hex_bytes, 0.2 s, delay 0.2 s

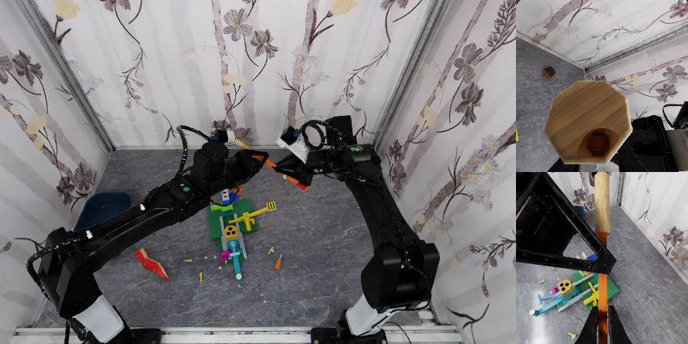R 58 586 500, -82 49 29, 33 1 94, 8. L 5 569 514, 70 26 67, 47 -87 -16, 30. Camera 903, 0 77 64, 100 0 0

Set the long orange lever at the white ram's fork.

80080080080280B7FAFFF800800800800800800FFF
